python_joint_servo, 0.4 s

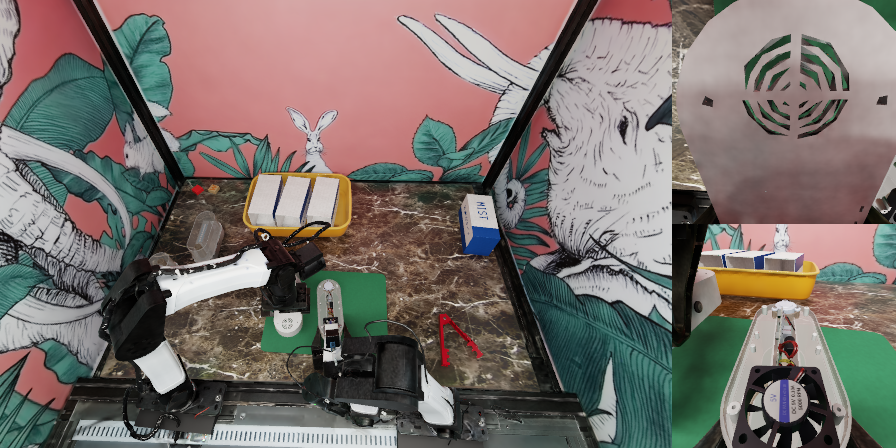R joints 86 120 22 66 73 30, 179 -37 43, 97 17 -16, 17 -98 1, 61. L joints -48 99 73 -65 -1 -58, 199 74 93, -3 1 -100, 16 -99 -2, 70. Camera -106 -73 878, 60 5 -80, 8 -100 0
right.servo_j([1.496, 2.088, 0.377, 1.148, 1.274, 0.529])
right.gripper.move(0.061)
left.servo_j([-0.846, 1.733, 1.277, -1.131, -0.009, -1.018])
left.gripper.move(0.070)

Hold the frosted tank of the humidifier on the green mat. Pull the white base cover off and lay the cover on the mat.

right.servo_j([1.498, 2.097, 0.389, 1.128, 1.281, 0.529])
right.gripper.move(0.020)
left.servo_j([-0.849, 1.753, 1.134, -0.921, -0.023, -1.012])
left.gripper.move(0.029)
